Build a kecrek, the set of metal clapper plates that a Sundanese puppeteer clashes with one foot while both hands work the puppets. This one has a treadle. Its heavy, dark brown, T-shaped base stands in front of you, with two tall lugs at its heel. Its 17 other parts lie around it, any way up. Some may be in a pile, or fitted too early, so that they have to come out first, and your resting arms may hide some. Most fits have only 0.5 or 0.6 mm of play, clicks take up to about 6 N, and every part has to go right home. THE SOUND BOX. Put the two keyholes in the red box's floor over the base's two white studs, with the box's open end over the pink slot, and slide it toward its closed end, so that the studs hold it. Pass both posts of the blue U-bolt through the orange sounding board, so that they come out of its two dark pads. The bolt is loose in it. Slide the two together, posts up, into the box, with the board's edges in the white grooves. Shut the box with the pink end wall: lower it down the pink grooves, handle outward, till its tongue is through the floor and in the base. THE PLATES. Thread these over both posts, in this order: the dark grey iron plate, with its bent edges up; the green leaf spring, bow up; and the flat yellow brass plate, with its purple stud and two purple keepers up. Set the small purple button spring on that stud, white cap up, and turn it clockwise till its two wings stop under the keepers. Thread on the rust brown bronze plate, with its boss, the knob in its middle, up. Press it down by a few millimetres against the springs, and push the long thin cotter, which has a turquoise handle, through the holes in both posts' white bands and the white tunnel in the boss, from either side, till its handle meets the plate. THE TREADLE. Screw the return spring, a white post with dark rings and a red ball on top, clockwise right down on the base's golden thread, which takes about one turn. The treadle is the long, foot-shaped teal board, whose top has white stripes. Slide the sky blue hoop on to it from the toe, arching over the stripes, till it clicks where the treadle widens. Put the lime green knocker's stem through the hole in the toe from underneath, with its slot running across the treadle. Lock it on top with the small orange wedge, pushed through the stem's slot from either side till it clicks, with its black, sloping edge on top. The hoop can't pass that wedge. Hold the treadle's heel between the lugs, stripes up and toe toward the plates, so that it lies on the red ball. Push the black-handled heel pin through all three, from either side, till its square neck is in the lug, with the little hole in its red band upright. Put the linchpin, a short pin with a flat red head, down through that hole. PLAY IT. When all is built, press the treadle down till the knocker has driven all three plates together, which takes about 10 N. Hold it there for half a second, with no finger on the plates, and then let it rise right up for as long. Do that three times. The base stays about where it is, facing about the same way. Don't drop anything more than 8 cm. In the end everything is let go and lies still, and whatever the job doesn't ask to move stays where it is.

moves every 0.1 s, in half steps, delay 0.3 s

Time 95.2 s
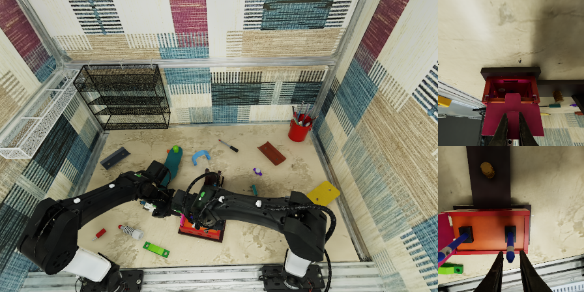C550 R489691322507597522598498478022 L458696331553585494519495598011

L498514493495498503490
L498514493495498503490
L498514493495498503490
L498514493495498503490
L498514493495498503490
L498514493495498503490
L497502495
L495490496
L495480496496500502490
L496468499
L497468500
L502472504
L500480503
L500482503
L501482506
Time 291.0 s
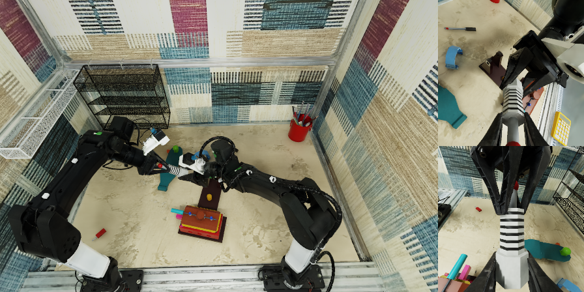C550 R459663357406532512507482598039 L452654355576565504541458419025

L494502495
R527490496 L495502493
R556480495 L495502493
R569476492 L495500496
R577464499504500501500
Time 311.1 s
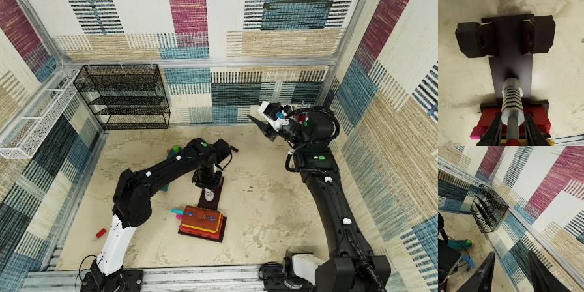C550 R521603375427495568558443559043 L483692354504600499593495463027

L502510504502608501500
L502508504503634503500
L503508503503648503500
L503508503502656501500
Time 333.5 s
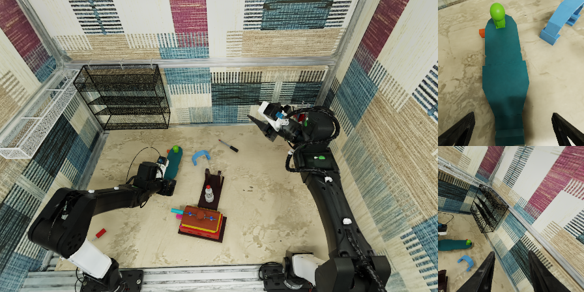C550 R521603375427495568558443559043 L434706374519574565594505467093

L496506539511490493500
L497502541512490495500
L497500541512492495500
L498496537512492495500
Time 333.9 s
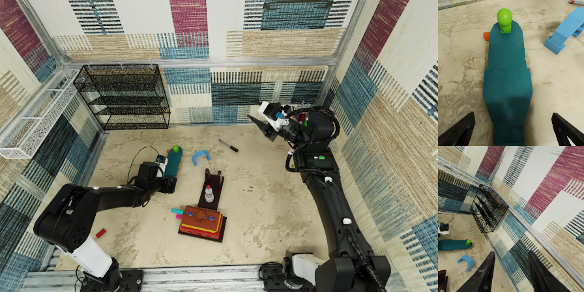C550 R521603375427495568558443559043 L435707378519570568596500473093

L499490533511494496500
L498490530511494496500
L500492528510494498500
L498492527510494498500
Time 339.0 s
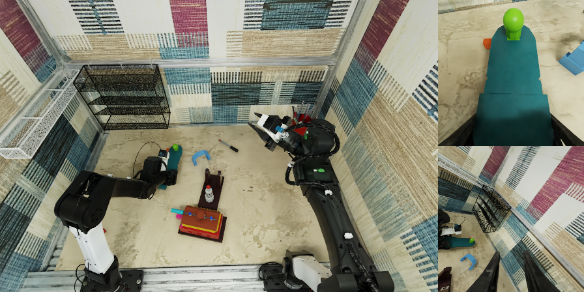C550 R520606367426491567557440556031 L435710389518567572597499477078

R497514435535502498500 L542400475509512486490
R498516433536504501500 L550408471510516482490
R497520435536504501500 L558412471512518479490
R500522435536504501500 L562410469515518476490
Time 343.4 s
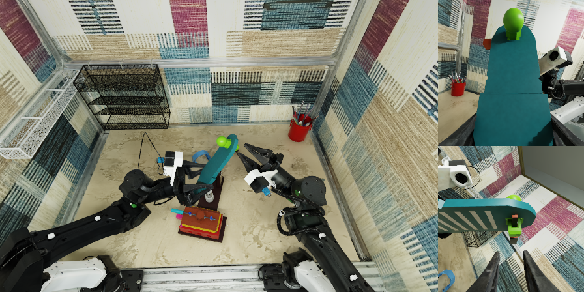C550 R511611344426465558557422525031 L490630333597481515511477403078

L500504487494504501490
L501504490
L498500493
L498498496
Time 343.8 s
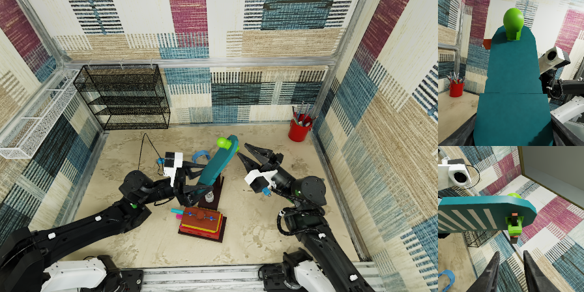C550 R511611344426465558557422525031 L490630332597481514509477403078

L498496496
L497496497
hold
hold
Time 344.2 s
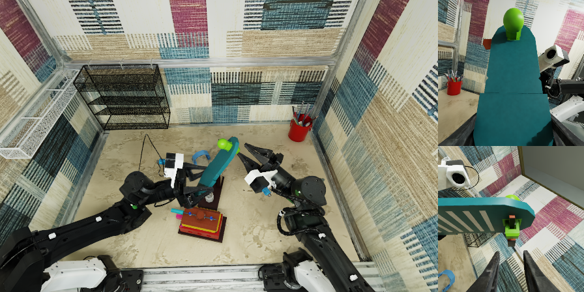C550 R511611344426465558557422525031 L490631332597481513508475404078

L502504501
L502504501
hold
hold
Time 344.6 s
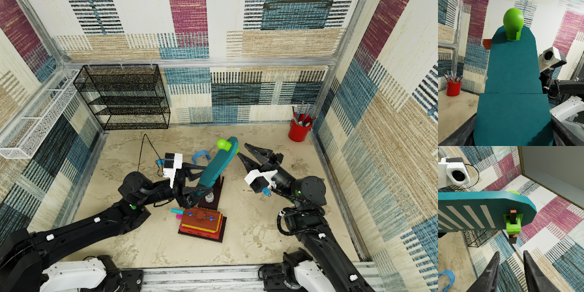C550 R511611344426465558557422525031 L490630331597481513508475403078

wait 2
R489496509498502499500
R480492517496504499500
R476488522497506497500
R483496527497508497500
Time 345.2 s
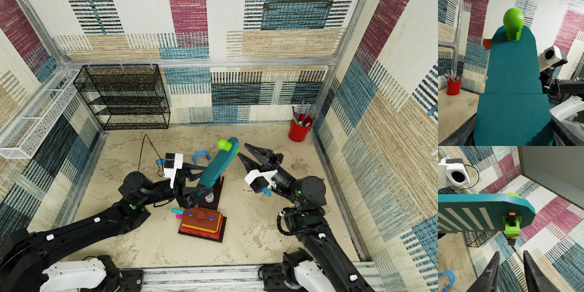C550 R511611344426465557557422525031 L490630331597481513508475404078

R488502527498510499500
R491502521500508497500
R490494515503508500500
R490488512506506499500
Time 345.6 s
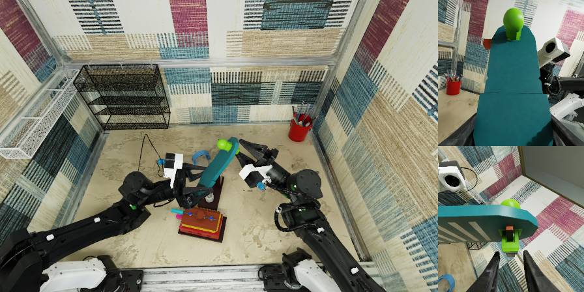C550 R507609347426466558557422528031 L490630331597481513508475404078

R488490514504506498500
R491492514504506498500
R496490507506506499500
R499494504506506499500
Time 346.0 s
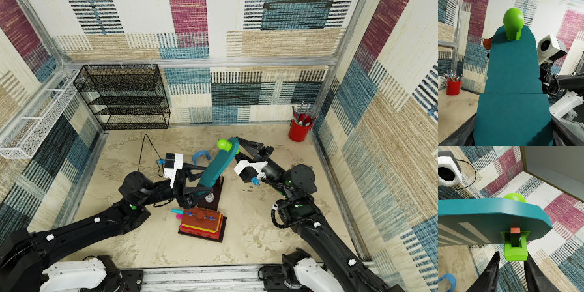C550 R505610349426468559557423529031 L490630331597481513508475404078

R502496501506504499500
R502496501506504499500
R502496501506504499469
R502496501506504499469
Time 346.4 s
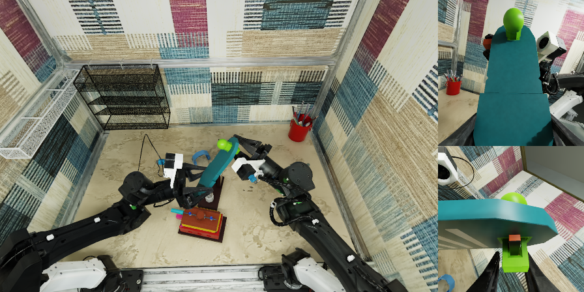C550 R504609351427468560557423528031 L490630331597481513508475404078

R500496500504502498489
R500498500503502500490
R500498500502500501490
hold
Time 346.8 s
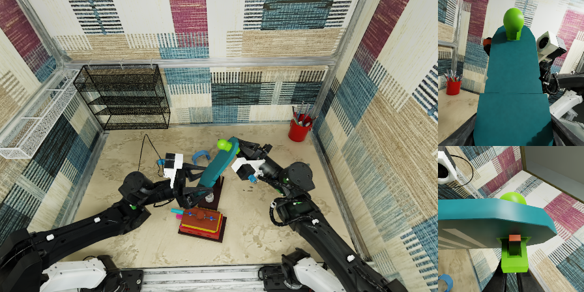C550 R504609351427468560557422527011 L490630331597481513508475404078

hold
hold
hold
hold
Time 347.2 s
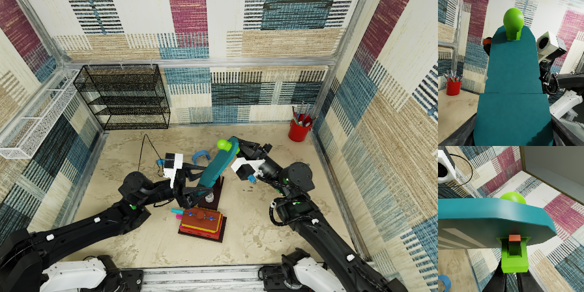C550 R504609351427467560557422525011 L490630331597481513508475404078

R499502504502496501490 L500498500
R497504510504490501490 L500496497501502498490
R498504509502490501490 L501496496
R496508507500492500490 L501498496
R497506503497494500490 L501498496
R499508504 L501496496
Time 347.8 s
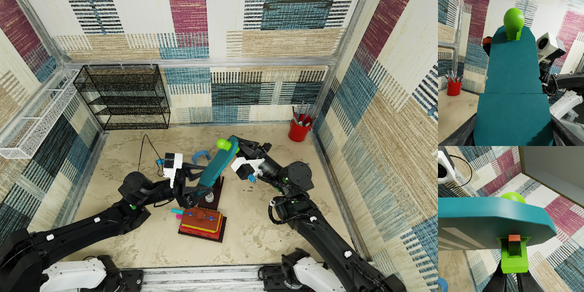C550 R504608352427465558557422525011 L490630331597481513508475404078

R501510508 L501496496
R501510508 L500498497
R501510506 L500498497
R502508504 L500498497
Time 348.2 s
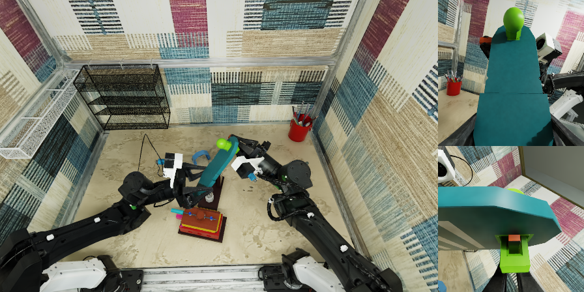C550 R503608352426464556557422525011 L490630331597481513508475404078

R502508504 L500498497
R502510504494498498490
R502508504
R502508504
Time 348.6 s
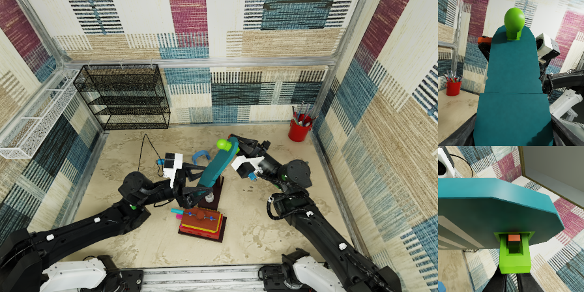C550 R503608353425464556557422525011 L490630331597481513508475404078

R499508504
R499506502
R497504500
hold
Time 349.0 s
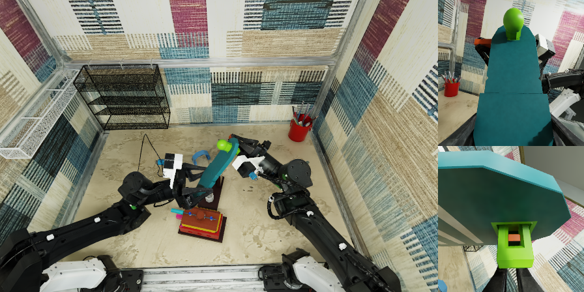C550 R504609353425465556556422526011 L490630330597480511506476403078

hold
hold
R499500507503500500490
R500500513506500499490
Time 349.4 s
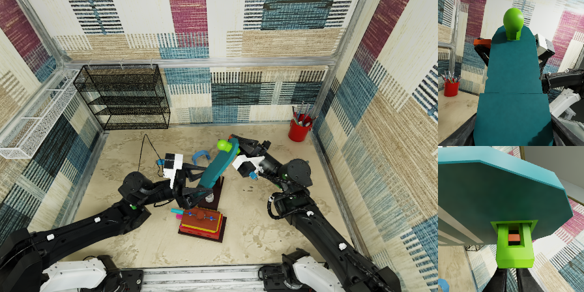C550 R504609353425465556556422527011 L490630330597481511506475403078

R500500518509500502490
R500498518512500502490
R501494508512500502490
R505484497513500503490
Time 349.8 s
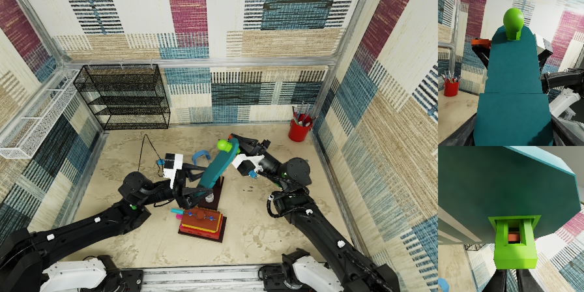C550 R504610355425466557556422527011 L490630330597481511506475403078

R514484493515498504490
R523494498515496504490
R527504502512496505490
R523514498507496504490
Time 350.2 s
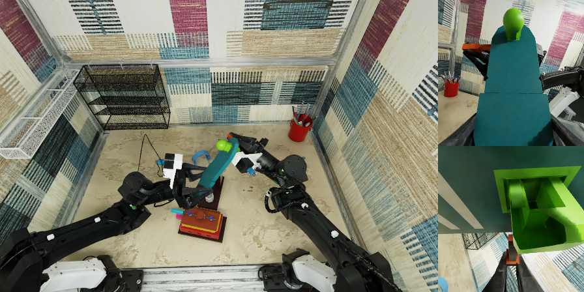C550 R503612358424466556555421527011 L490630330597480511506476403078

R518516491505496504490
R516512490505496504490
R515512494
R515516497
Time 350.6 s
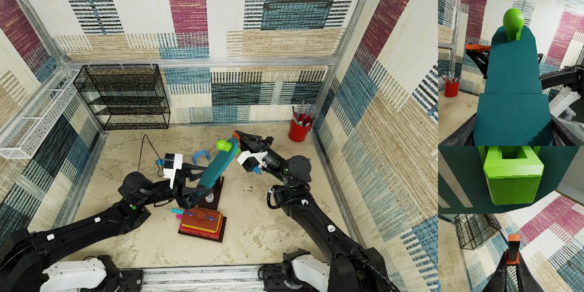C550 R507612359424463554556421524011 L490630330597480511506476403078

R515518497
R514516496
R508512494
R504510495
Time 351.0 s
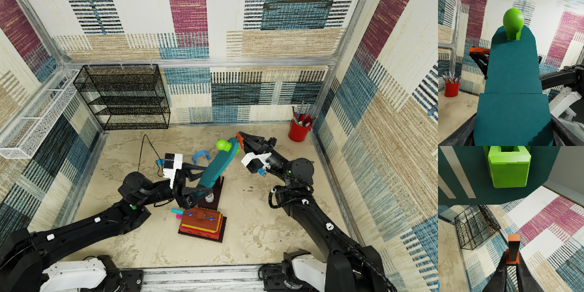C550 R510613359424462553556421524011 L490630330597480512507476403078

R503510497
R503510497
R504510498
R504510498
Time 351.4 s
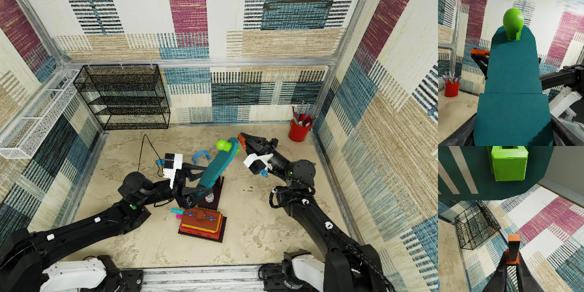C550 R511614359424462552556421524011 L490630330597480512507475403078

R504508498
hold
hold
hold
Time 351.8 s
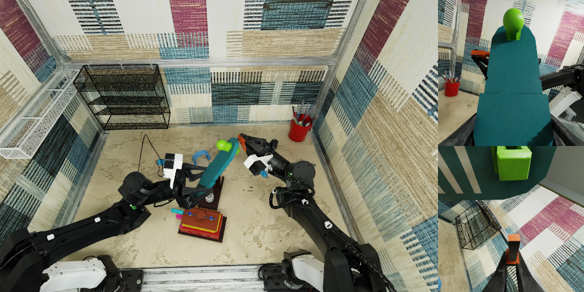C550 R511615359424462552556421524011 L490630330597481512507475403078

hold
hold
hold
R502522523488504498490
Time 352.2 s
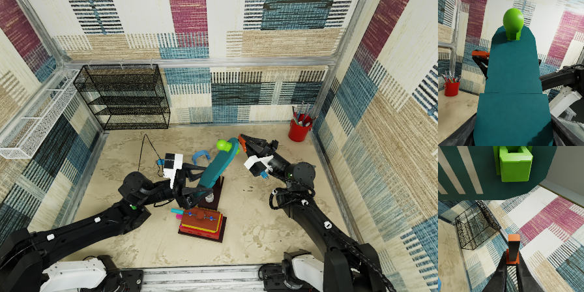C550 R511615359424461552557421524011 L490630330597481512507475403078

R503546544478508495490
R502562557471510494490
R504574564467512493490
R506576562468512492490
R505572556469512490490
R505576554469512490490
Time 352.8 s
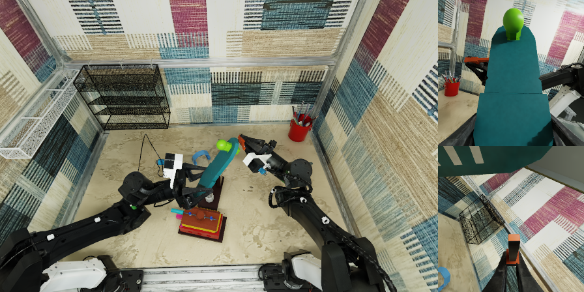C550 R511620363425466556556423529011 L490630330597481512507475403078

R506576552468512489490
R507566545472512490490
R505568544471512488490
R502568541470512486490
